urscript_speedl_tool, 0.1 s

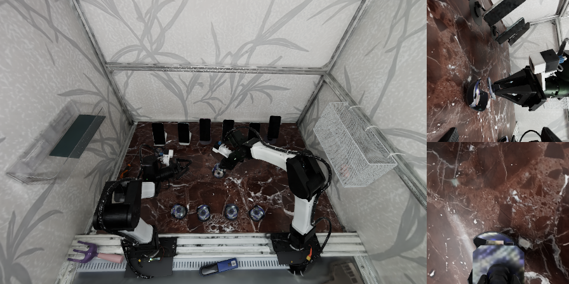R 65 783 477, -54 84 7, 50 25 83, 19. L -107 734 444, 83 22 52, 29 -95 -7, 72. Camera 854, 2 78 63, 100 -3 0

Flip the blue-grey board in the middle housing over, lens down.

speedl(in_tool([0.008, -0.001, -0.039, 0.44, 0.27, 0.50]), a=5) # right
rq_move(241) # right
speedl(in_tool([0.000, 0.000, 0.000, 0.00, 0.00, 0.00]), a=5) # left
rq_move(61) # left
